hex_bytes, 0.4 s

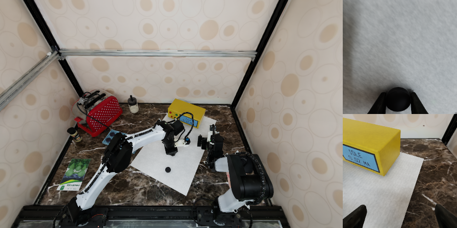R 237 756 505, 8 42 90, 100 -4 -7, 94. L 22 827 440, 18 98 0, 20 -3 -98, 32. Camera 845, 1 74 67, 100 -2 0

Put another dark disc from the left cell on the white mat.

8008008008008008000007FE8087FA8067F3801879
